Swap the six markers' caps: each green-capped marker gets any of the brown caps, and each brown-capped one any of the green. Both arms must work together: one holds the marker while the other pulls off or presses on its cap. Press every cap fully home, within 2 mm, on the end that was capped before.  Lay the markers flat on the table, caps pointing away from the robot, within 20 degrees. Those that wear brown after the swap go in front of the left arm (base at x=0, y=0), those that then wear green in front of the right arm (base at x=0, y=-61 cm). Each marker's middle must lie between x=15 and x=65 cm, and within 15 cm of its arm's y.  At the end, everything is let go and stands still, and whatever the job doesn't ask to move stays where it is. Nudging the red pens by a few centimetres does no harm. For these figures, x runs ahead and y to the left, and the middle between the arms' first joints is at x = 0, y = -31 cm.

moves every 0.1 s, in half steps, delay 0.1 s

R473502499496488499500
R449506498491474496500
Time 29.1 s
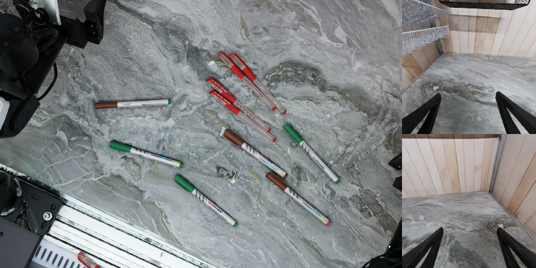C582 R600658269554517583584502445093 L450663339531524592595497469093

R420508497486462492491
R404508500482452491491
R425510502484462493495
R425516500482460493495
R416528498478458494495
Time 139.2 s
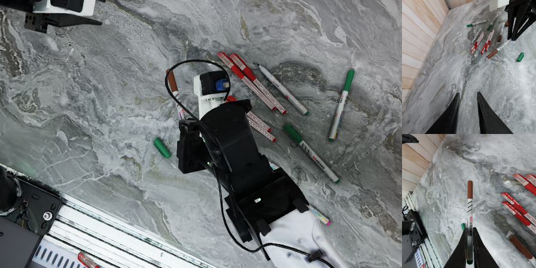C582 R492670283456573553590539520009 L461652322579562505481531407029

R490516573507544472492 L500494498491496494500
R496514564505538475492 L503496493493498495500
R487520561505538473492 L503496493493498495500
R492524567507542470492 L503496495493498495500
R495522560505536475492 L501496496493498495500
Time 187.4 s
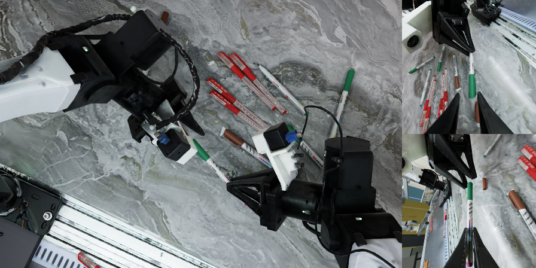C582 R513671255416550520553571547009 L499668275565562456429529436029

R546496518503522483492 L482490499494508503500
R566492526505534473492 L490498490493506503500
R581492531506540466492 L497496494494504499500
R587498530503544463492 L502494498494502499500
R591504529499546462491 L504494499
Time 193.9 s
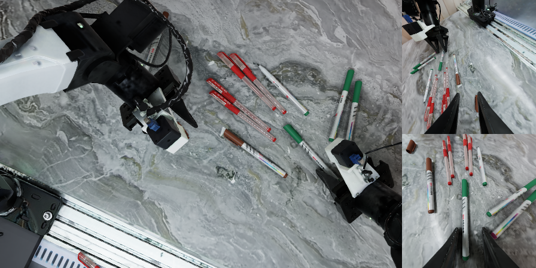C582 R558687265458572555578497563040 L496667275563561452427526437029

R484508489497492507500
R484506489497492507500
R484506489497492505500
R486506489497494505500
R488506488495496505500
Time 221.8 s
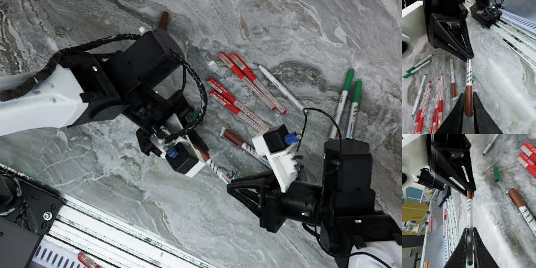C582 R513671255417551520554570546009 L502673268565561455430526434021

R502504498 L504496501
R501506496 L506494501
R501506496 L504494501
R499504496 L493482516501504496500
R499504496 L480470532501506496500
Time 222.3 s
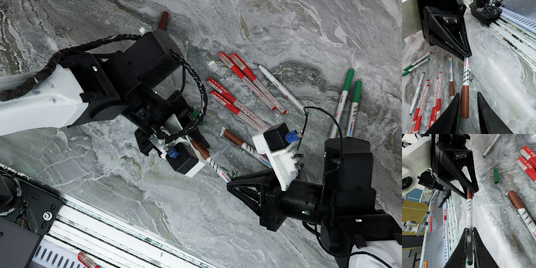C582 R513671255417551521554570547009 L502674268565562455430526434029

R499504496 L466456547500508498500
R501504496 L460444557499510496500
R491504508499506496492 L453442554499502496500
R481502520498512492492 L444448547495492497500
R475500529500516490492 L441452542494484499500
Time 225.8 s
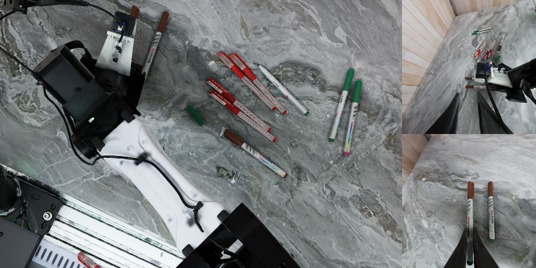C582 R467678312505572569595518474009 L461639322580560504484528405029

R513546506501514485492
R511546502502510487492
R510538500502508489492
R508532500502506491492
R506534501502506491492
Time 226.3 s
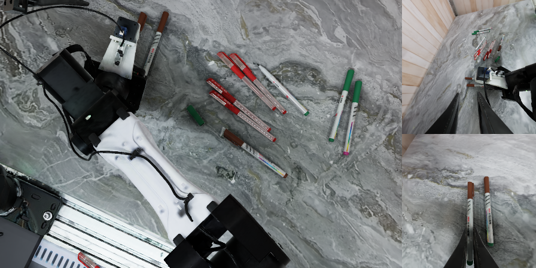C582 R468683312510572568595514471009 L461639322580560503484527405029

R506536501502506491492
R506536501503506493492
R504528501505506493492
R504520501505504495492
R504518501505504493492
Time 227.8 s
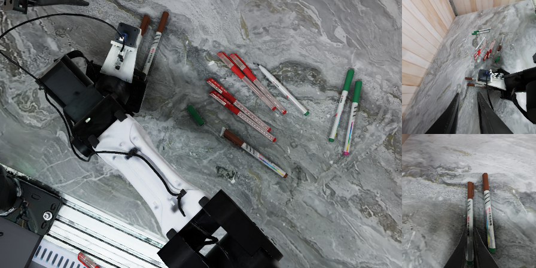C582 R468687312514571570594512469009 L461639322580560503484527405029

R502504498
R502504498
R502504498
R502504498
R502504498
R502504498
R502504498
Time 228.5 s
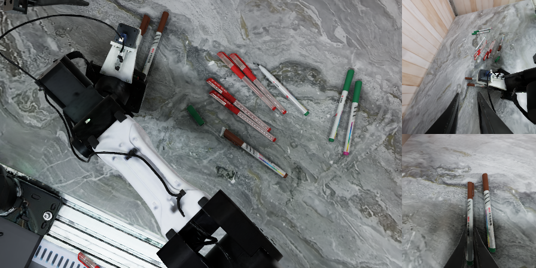C582 R468687312514570570594512469009 L461639322580560503484527405029

R502504498
R502504498496500501517
R502504498496500501517
R502504498496500501513
R504504497
R504504497
R501504496
R501504496
R501504496
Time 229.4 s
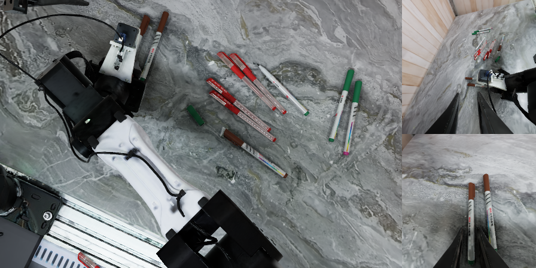C582 R468687313514570570594513469024 L461639322580560504484528405029

R498474498501500504500
R493444503506500509500
R489418506510500512500
R490390510515500515500
R487362517522500520500
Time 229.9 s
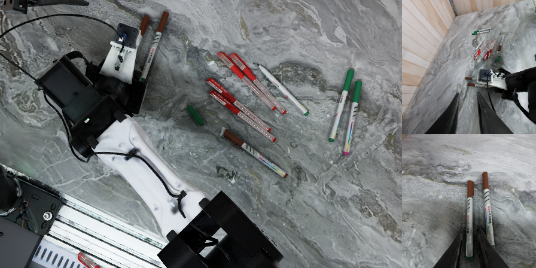C582 R469687311514573567595510470024 L461639322580560504484528405029

R484356523526502521500
R484360523526502521500
R488378523526504519500
R502396512523494514500
R515402503523486512500
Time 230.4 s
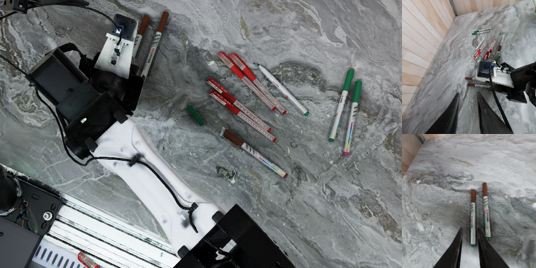C582 R468677311510571570594516471024 L461639322580560504484528405029

R529408492522476510500
R530408496525472512500
R531412500527470513500
R529416503529468513500
R532420496529464511505
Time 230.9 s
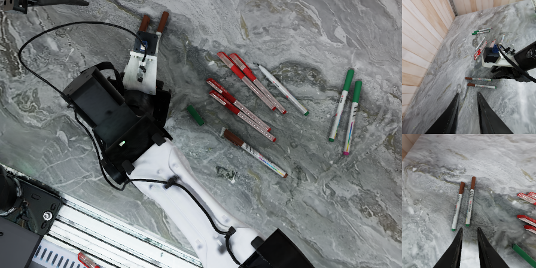C582 R480677301501574567598512486024 L461639322580560504484528405029

R535422491529460511505
R521418504531466512500
R521418504531464512500
R524420499532462510500
R524426497530464508500
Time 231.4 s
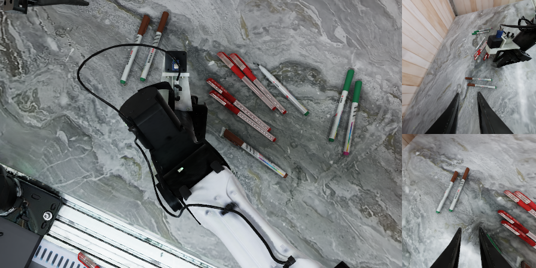C582 R491678293488575565599511506029 L461639322580560504484528405029

R530426496530464508500
R530426496530460508500
R529432492530462507500
R533434492530460507506
R535436489532456506506
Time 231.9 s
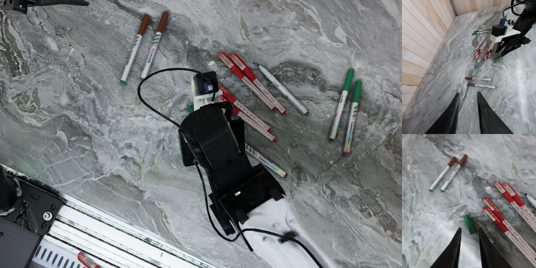C582 R502678285477576561597510524030 L461639322580560504484528405029

R533438490529460505500
R535440489531458504500
R534442485531454502500
R532448486529458503500
R537452483529456501500
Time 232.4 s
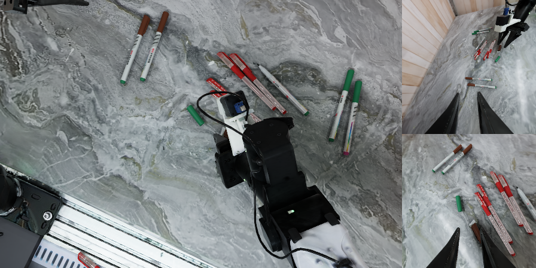C582 R515678277463575554589511545034 L461639322580560504484528405029

R538458476528452499500
R536462477526458497500
R538466472524456495506
R539468470524454495506
R546474465524452495505
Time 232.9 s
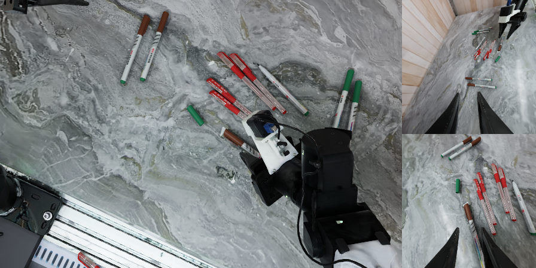C582 R525677270453575547577509563040 L461639322580560504484528405029

R549478460523450494500
R527500470523454494500
R509514484522460496500
R495514497522470498500
R491518508520480498500
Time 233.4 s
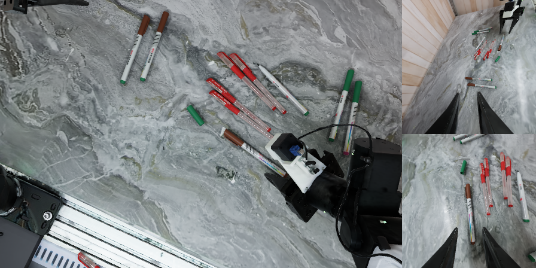C582 R533682262446576537563508577041 L461639322580560504484528405029

R492508520524486497500
R493504530524492499500
R494498532524494499500
R496496531524494499500
R498494531524496499500
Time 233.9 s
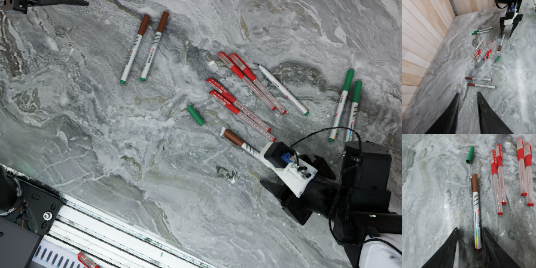C582 R532687262445575536561507579041 L461639322580560504484528405029

R499500525520496498500
R499504518518496499500
R501508514514498497500
R502508510511498496500
R503506506509500494500
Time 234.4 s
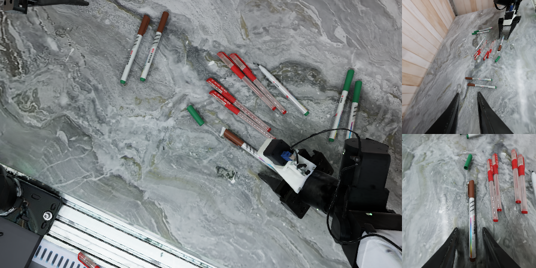C582 R531687265442571540560503580041 L461639322580560504484528405029

R505506503507500495500
R507506503505500493500
R506506501505500493500
R506506501505500493500
R506506501505500493500
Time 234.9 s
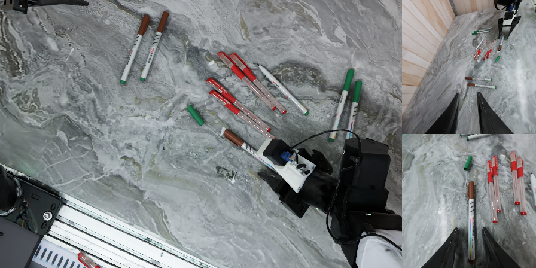C582 R531687265442571541559502581041 L461639322580560504484528405029

R506506501503502495500
R506506501
R504504501
R504504499
R504504499
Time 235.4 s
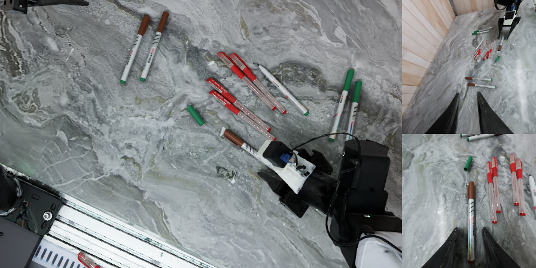C582 R531687265442570542559500581041 L461639322580560504484528405029

R504504499
R504504499
R504504499
R504504499
R504504499
R504504499
R504504499499502496460
R504504499499500496460
R502504498498500498480
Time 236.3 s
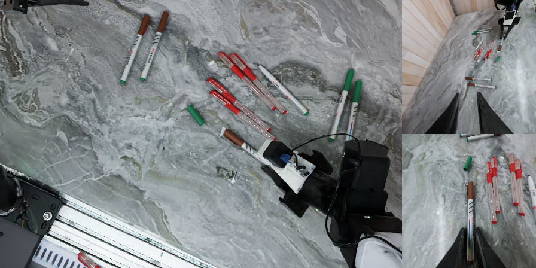C582 R531687265443570542559500581009 L461639322580560504484528405029

R504504497497500496492
R504504497497500496492
R504504497497500496492
R504504497
R504504497
R503480507507500497492
R505458515516500497492
R504446520520500496492
R501436524524500497492
R494430522512500510492 L513510483500506500500
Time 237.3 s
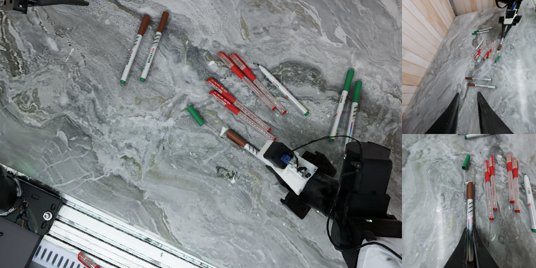C582 R533685265447572545561496579009 L461639322580560504484528405029

R487426519498502523492 L526520466500514500500
R478430512490504531492 L540534445500522502500
R468428512488504535492 L550538431500528502500
R465432507488504535492 L548532432504528499500
R462432505488504535492 L546528434506528499500
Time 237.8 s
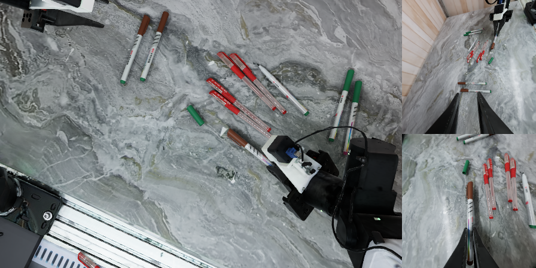C582 R532682263443573538564511576009 L468646313579561492472524407029

R461430508491506536492 L546526434508528498500
R459428508493504536492 L548528434508528498500
R456430506493504536492 L548530434508530498506
R455430509493504536492 L548530434507530497506
R455430511493504536492 L547530438506528497500
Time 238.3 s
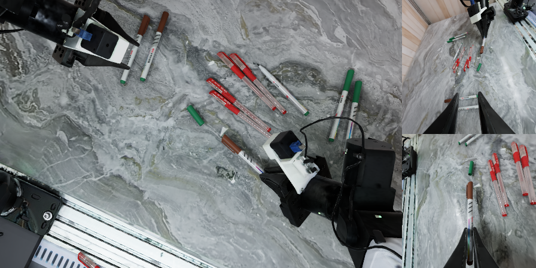C582 R528680259437572530567531567009 L478653300576561477454525415034

R455432511493504538492 L547534436504528497500
R455434511493504538492 L549538436504528499500
R455438509493504538492 L547542436502526500500
R454442507491504538492 L547546436500526500500
R454446505489504539492 L547546436500526500500
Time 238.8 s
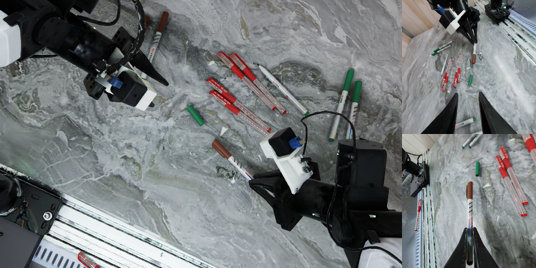C582 R523678257430567525566547558009 L486659288571561465440528425034

R456450502489504537492 L548544440500524500500
R453456497487504539492 L546542440500522502500
R452462495485504539492 L539536450500518502500
R459464498491502536492 L529530460498512502500
R469460508499500529492 L524526467
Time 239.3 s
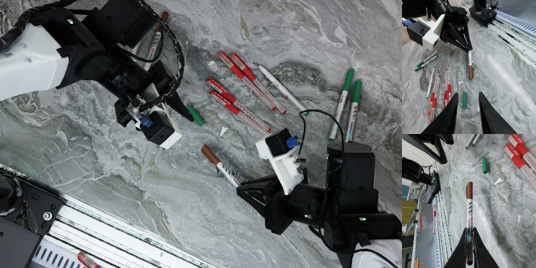C582 R517677253423561519562566543009 L496667276564561453427528438034

R477456517508498523492 L521524472
R479456518512496520492 L519524472
R481458516514496518492 L516520479
R483460516514494518492 L513520481
R484464513513494516492 L513516483
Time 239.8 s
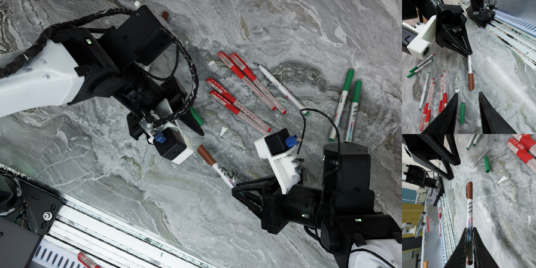C582 R516676253420557519560569541009 L499670272563561452426528439034

R490470510510494512492 L511518482
R493476507508496509492 L510518480
R497482507507498505492 L510518480
R500486508 L507516482
R502490510 L504512487
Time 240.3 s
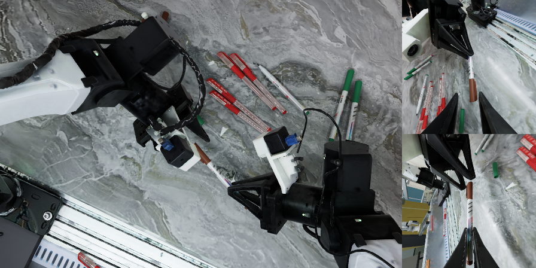C582 R514672254416551519554571545009 L501671270563561452426528438034

R502496508 L500510492
R503500504 L500510492
L498510490
L498510490
L498508490
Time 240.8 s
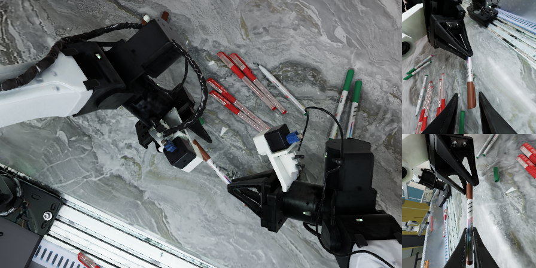C582 R514671255416551520554571546009 L502672269563561452427527438034

L499506494
hold
hold
hold
hold
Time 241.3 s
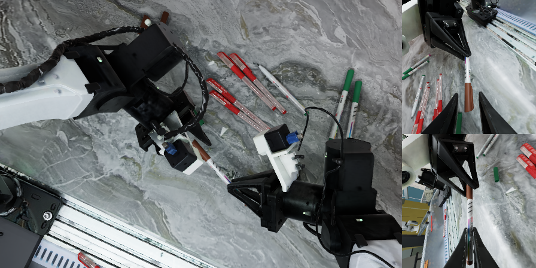C582 R514671255416551520554571546009 L502673268563561452427526437034

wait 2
L502498500500500500486
L504496499500500500486
L502496500502500500471
L502496500502500500479
L502496502500500498488
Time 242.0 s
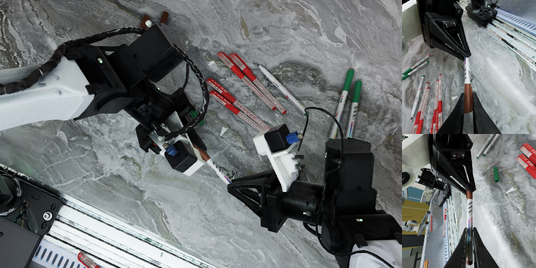C582 R514671255416551520554570546009 L502673268563561452426526438012

L500496500500500500488
L502496500500500498488
L500496500
L500496500
R503506481485502497492 L495502515507494507490
R505510464473502495492 L487506529513488514490
R509512451464504495492 L482508544516484519490
R509516441456504496492 L476506557521478523490
R508520435452504495492 L470508567523476526490
R508526425446504496492 L466514576528472529490
